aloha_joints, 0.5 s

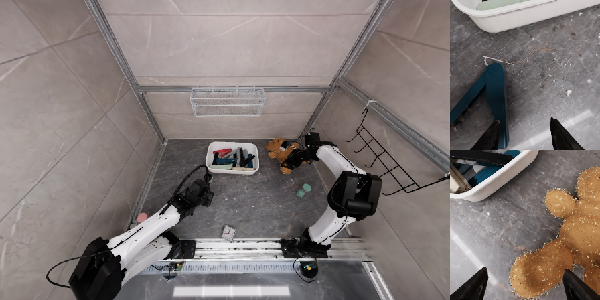R joints -9 106 86 -53 -24 -52, 418 -308 141, 34 35 -87, 72 -70 -1, 79. L joints -34 62 30 -22 -7 -9, 242 159 95, 55 -25 -80, -39 -92 2, 51. Camera -47 65 801, 64 0 -76, -1 -100 0
[-0.597, 1.077, 0.522, -0.376, -0.120, -0.163, 0.56, -0.155, 1.849, 1.504, -0.920, -0.412, -0.909, 0.87]

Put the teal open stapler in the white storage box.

[-0.563, 0.900, 0.394, -0.435, -0.182, -0.222, 0.56, -0.155, 1.849, 1.504, -0.920, -0.412, -0.909, 0.87]
